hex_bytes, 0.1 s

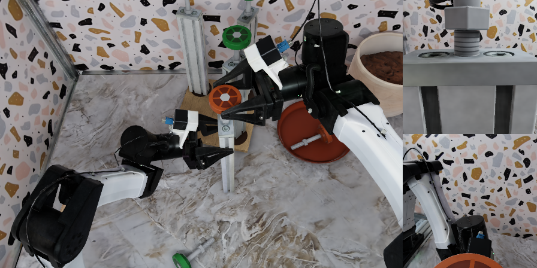R 4 464 351, -98 3 -20, -20 -2 98, 58. L 4 606 353, 99 -16 2, 2 0 -100, 61. Camera 853, -7 85 52, 100 8 0

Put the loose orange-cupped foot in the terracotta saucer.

83282E7F369B80080BD06800800800800800800C83
